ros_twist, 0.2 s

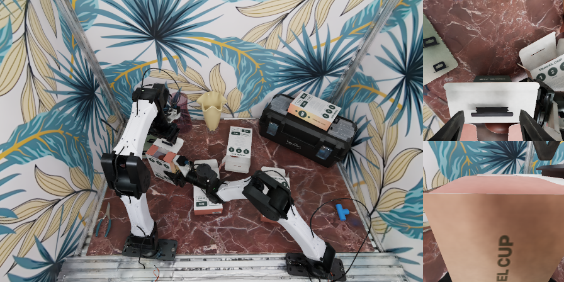R 301 279 110, 36 93 -3, 93 -36 -1, 56. L 367 289 222, 11 -5 -99, -34 -94 1, 62. Camera -135 55 883, 61 6 -79, 10 -100 0

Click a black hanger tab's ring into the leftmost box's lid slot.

right_twist: {linear: {x: 0.000, y: 0.000, z: 0.000}, angular: {x: 0.00, y: 0.00, z: 0.00}}
right_gripper: {position: 0.054}
left_twist: {linear: {x: -0.002, y: 0.001, z: -0.002}, angular: {x: -0.02, y: 0.01, z: 0.01}}
left_gripper: {position: 0.059}
